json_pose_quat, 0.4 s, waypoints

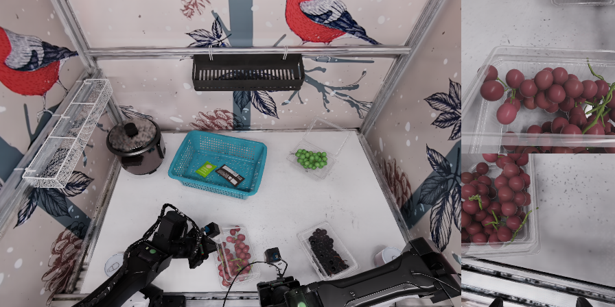R 37 -41 138, 53 16 -83, 21 -98 -5, 46. L 154 109 91, 20 -79 -58, -96 -28 5, 0. Camera -118 61 885, 64 0 -77, -1 -100 -1
{"right": {"position": [0.037, -0.041, 0.138], "rotation": [0.055, -0.953, -0.093, -0.285], "gripper": 0.046}, "left": {"position": [0.154, 0.109, 0.091], "rotation": [0.292, 0.718, -0.524, 0.352], "gripper": 0.000}}

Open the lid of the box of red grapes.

{"right": {"position": [0.014, 0.006, 0.130], "rotation": [0.045, -0.936, -0.138, -0.319], "gripper": 0.049}, "left": {"position": [0.178, 0.060, 0.148], "rotation": [0.213, 0.760, -0.538, 0.295]}}
